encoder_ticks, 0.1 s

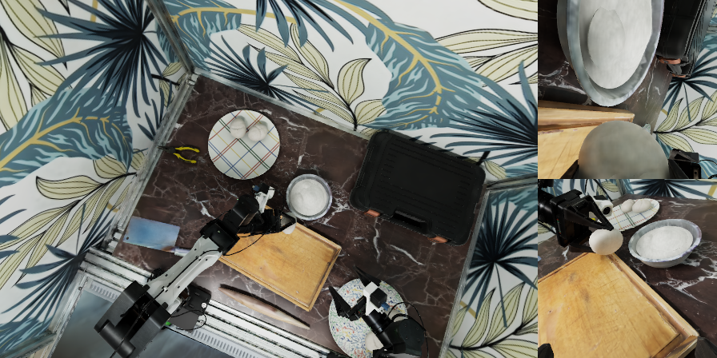R joints 12 67 20 20 -46 -5, 266 -124 137, 45 84 -31, 80 -53 -27, 90. L joints -17 93 43 10 39 -68, 346 88 99, 37 -78 -51, 33 -41 85, 55. Camera 331 141 909, 14 6 -99, 42 -91 0
2179,2807,2273,2278,1524,1997,90,1858,3108,2537,2157,2490,1277,55

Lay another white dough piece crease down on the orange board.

2206,2951,2259,2598,1449,2004,91,1810,3110,2456,2491,2583,1168,44
